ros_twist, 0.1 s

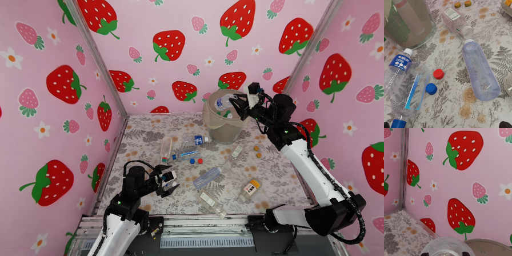R 387 -117 462, 75 66 0, 66 -74 16, 27. L 168 152 192, 51 -76 -40, -85 -39 -35, 86. Camera -118 62 883, 64 0 -77, -1 -100 -1

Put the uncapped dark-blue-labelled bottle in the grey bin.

right_twist: {linear: {x: 0.134, y: -0.017, z: -0.050}, angular: {x: -0.26, y: 0.39, z: -0.23}}
right_gripper: {position: 0.000}
left_twist: {linear: {x: 0.045, y: 0.013, z: 0.009}, angular: {x: 0.02, y: 0.01, z: 0.19}}
left_gripper: {position: 0.087}
